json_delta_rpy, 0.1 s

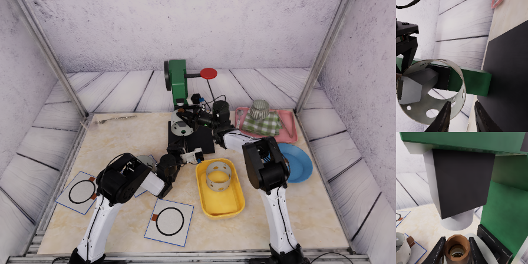R 543 19 218, 43 90 -1, 90 -43 0, 27. L 488 20 95, 96 -28 2, -3 -18 -98, 28. Camera -133 -49 875, 65 0 -76, -2 -100 -2

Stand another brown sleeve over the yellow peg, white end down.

{"right": {"grip": 0.12}, "left": {"grip": 0.31}}
